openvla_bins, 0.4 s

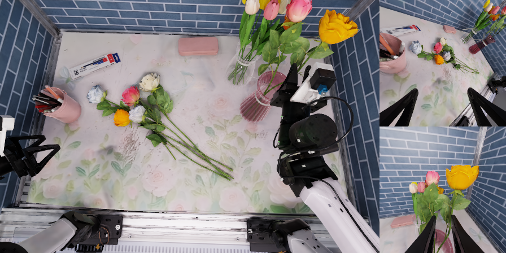R 263 -133 489, 23 -95 23, 97 21 -9, 28. L -389 47 557, 61 -41 68, 79 23 -57, 92. Camera 747, 1 -26 -96

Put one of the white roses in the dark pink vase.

111 159 114 117 129 120 77 128 128 128 128 128 128 255
